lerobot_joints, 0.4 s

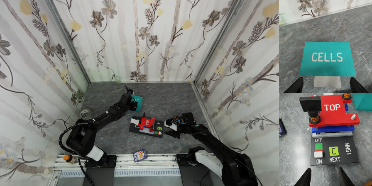R joints 12 56 23 -29 -42 -51, 180 -154 93, 21 73 -66, 96 -28 -1, 46. L joints -30 88 54 -5 -9 -8, 389 108 155, 74 -25 -63, -33 -94 -1, 80. Camera -130 52 908, 63 -1 -78, -2 -100 0
{"right_j1.pos": 12.1, "right_j2.pos": 56.0, "right_j3.pos": 23.4, "right_j4.pos": -28.9, "right_j5.pos": -41.9, "right_j6.pos": -51.4, "right_grip.pos": 48, "left_j1.pos": -30.0, "left_j2.pos": 88.2, "left_j3.pos": 53.9, "left_j4.pos": -5.2, "left_j5.pos": -9.1, "left_j6.pos": -7.9, "left_grip.pos": 84}

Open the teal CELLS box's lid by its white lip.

{"right_j1.pos": 14.4, "right_j2.pos": 60.6, "right_j3.pos": 24.5, "right_j4.pos": -27.0, "right_j5.pos": -42.9, "right_j6.pos": -52.8, "right_grip.pos": 48, "left_j1.pos": -30.0, "left_j2.pos": 88.2, "left_j3.pos": 53.9, "left_j4.pos": -5.2, "left_j5.pos": -9.1, "left_j6.pos": -7.8, "left_grip.pos": 83}
